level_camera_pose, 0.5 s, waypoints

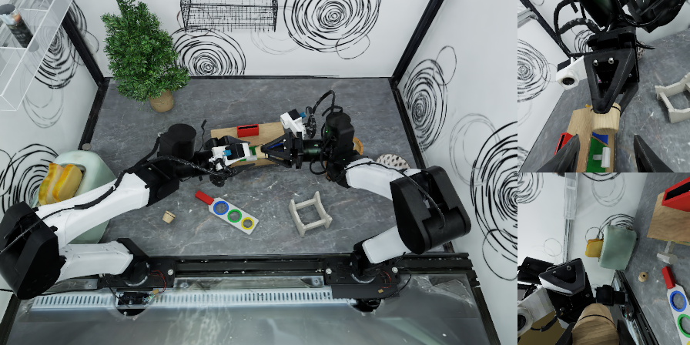R 28 662 455, -100 8 -1, 7 98 19, 37. L -20 651 437, 85 34 42, 25 44 -86, 49. Camera 881, 1 86 51, 100 -1 0
R507666364400508499507598519037 L495663359585534542525544414049

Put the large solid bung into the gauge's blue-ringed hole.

R507666363400508498507598519027 L493663358585535540524543413050
